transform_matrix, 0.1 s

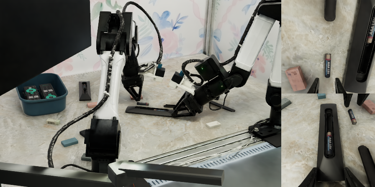R 228 -64 17, 50 60 -62, 77 -64 -1, 43. L 364 14 36, -12 -21 -97, -84 54 -1, 22. Camera -829 658 639, 80 -44 -40, -48 -88 1
right matrix: 0.406 0.766 0.498 0.228 0.472 -0.643 0.603 -0.064 0.782 -0.010 -0.623 0.017; gripper: 0.043
left matrix: -0.527 -0.841 -0.121 0.364 -0.815 0.541 -0.207 0.014 0.239 -0.011 -0.971 0.036; gripper: 0.022

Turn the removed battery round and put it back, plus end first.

right matrix: 0.405 0.766 0.499 0.228 0.474 -0.642 0.603 -0.064 0.782 -0.008 -0.623 0.016; gripper: 0.032
left matrix: -0.545 -0.829 -0.127 0.364 -0.806 0.559 -0.192 0.015 0.231 -0.002 -0.973 0.015
